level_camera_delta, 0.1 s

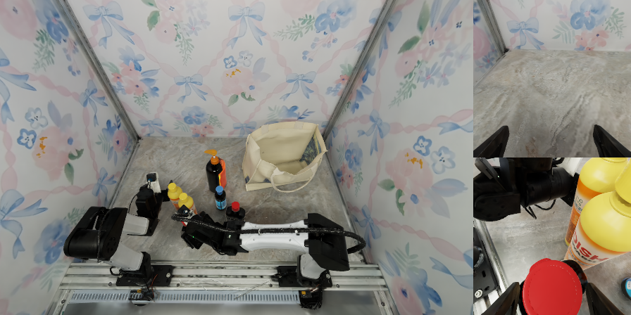R -168 727 266, -66 61 44, 56 0 83, 65. L -349 795 489, -9 29 95, 100 2 9, 92. Camera 889, 1 78 63, 100 -1 0

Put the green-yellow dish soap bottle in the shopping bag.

R493486503503500503488 L500500500
